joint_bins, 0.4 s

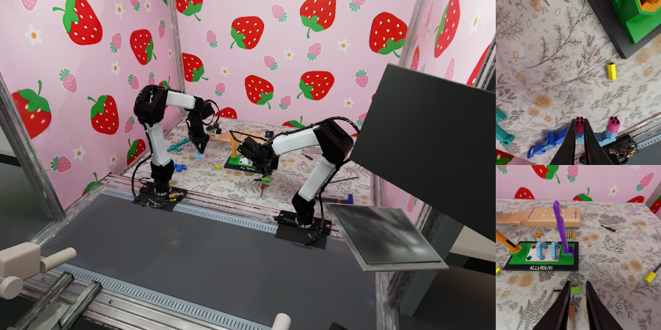R joints 76 70 38 -32 56 59, 195 -109 136, 86 2 -51, 3 -100 1, 23. L joints -14 87 60 -62 4 25, 244 234 84, -1 -7 -100, -63 -77 6, 12. Camera -871 -350 872, 78 25 -58, 30 -95 0

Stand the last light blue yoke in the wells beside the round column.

128 128 128 128 128 128 61 124 126 154 110 144 89 0
